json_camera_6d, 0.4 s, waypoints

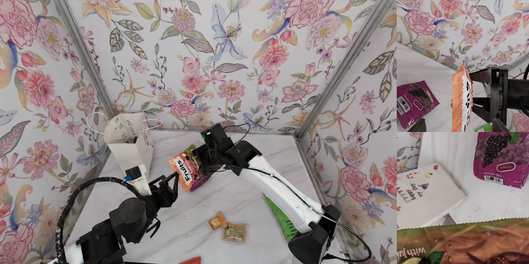R -9 112 684, -52 22 83, 44 90 3, 51. L -95 147 573, 38 -57 73, 72 -31 -62, 63. Camera 834, 0 -69 -72
{"right": {"position": [-0.009, 0.112, 0.684], "rotation": [0.738, -0.375, 0.561, 0.436, 0.899, 0.028], "gripper": 0.051}, "left": {"position": [-0.095, 0.147, 0.573], "rotation": [-0.574, -0.765, -0.292, 0.724, -0.308, -0.617], "gripper": 0.063}}

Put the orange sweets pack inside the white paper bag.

{"right": {"position": [-0.009, 0.112, 0.684], "rotation": [0.737, -0.375, 0.563, 0.436, 0.899, 0.028], "gripper": 0.049}, "left": {"position": [-0.067, 0.131, 0.616], "rotation": [-0.575, -0.763, -0.296, 0.727, -0.311, -0.612], "gripper": 0.064}}
